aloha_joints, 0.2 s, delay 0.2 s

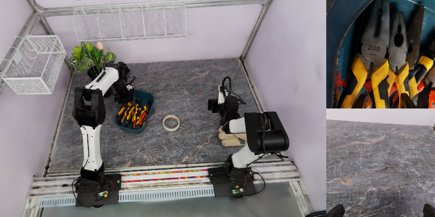R joints -1 88 20 45 0 -4, 384 -312 77, 92 -2 -39, 0 -100 6, 88. L joints -15 127 108 -78 15 -11, 375 164 63, -20 -22 -95, -1 -97 23, 36. Camera -178 8 898, 53 -2 -85, -6 -100 -1
[-0.255, 2.222, 1.880, -1.362, 0.268, -0.198, 0.41, -0.015, 1.534, 0.356, 0.778, 0.000, -0.063, 1.00]

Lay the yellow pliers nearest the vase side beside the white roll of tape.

[-0.253, 2.211, 1.860, -1.359, 0.269, -0.214, 0.41, -0.015, 1.534, 0.356, 0.778, 0.000, -0.063, 1.00]
